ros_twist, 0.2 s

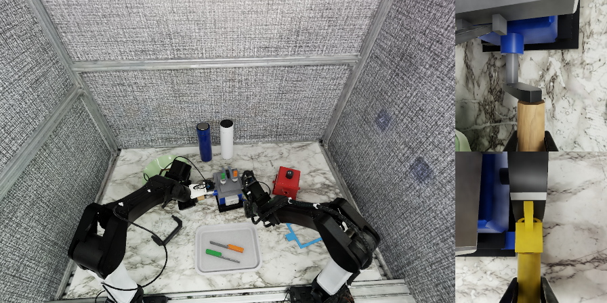R 337 -117 52, 56 11 -82, 19 -98 0, 18. L 357 119 92, 31 -33 -89, -95 -19 -26, 20. Camera -124 6 885, 68 -3 -73, -5 -100 -1

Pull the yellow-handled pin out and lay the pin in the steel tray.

right_twist: {linear: {x: -0.026, y: -0.004, z: 0.000}, angular: {x: 0.01, y: -0.01, z: 0.00}}
right_gripper: {position: 0.000}
left_twist: {linear: {x: 0.000, y: 0.000, z: 0.000}, angular: {x: 0.00, y: 0.03, z: 0.00}}
left_gripper: {position: 0.004}
